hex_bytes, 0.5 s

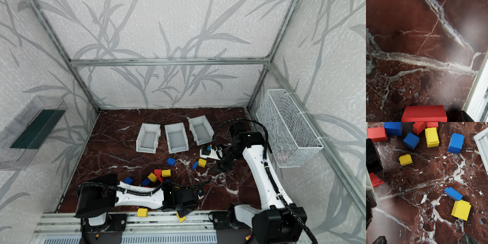R 121 665 304, -59 81 4, 5 -1 100, 64. L 17 869 179, 35 93 13, 41 -2 -91, 46. Camera 886, -1 78 63, 100 1 0

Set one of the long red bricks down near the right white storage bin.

8008008008008008005028037FA80B7F37E4815FFF
